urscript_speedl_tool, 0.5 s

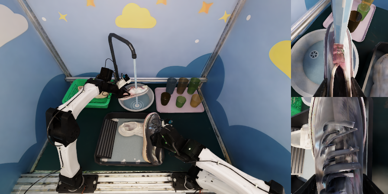R 78 670 248, -42 76 49, 88 47 4, 70. L -110 595 527, 69 65 32, 45 -4 -89, 35. Camera 794, 1 77 64, 100 -2 0

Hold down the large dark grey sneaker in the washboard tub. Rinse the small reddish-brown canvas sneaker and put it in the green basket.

speedl(in_tool([0.002, -0.003, -0.001, 0.03, 0.03, 0.01]), a=5) # right
rq_move(179) # right
speedl(in_tool([0.011, 0.002, 0.001, -0.01, 0.02, 0.01]), a=5) # left
rq_move(255) # left
